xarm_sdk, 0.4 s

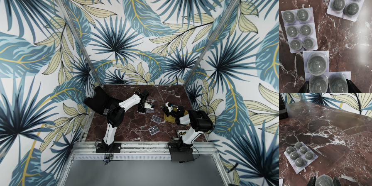R 348 -205 74, 66 68 -31, 71 -70 -3, 23. L 317 4 93, -2 -22 -98, -99 12 -1, 50. Camera -103 63 900, 62 -2 -78, -1 -100 2
right.set_servo_cartesian([348.0, -204.7, 74.4, -174.4, -72.1, 39.8])
right.set_gripper_position(212)
left.set_servo_cartesian([316.9, 4.1, 92.8, -179.6, -12.8, -97.2])
left.set_gripper_position(455)

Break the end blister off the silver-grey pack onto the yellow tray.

right.set_servo_cartesian([347.3, -258.3, 64.4, -175.7, -67.1, 35.5])
right.set_gripper_position(180)
left.set_servo_cartesian([318.7, -3.0, 82.8, -180.8, -14.2, -110.0])
left.set_gripper_position(427)
